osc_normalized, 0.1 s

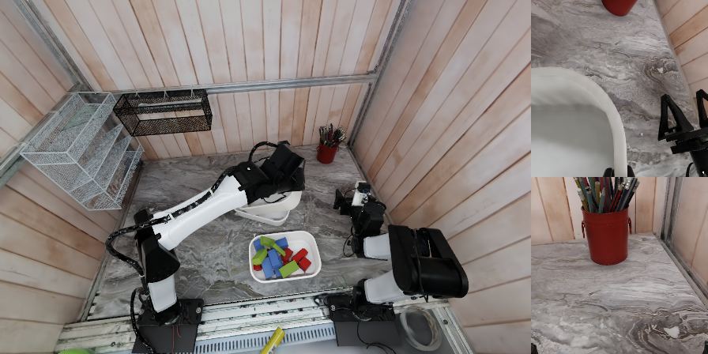R 371 -338 127, 98 -5 -18, -6 -100 -5, 95. L 326 -112 277, 57 -47 -67, -24 -88 42, 6. Camera -88 -21 805, 63 1 -78, -1 -100 -3

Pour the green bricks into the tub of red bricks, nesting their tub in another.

[0.000, 0.000, 0.000, 0.000, 0.000, 0.000, -1.00, 0.043, -0.006, -0.108, 0.117, -0.033, -0.013, 1.00]
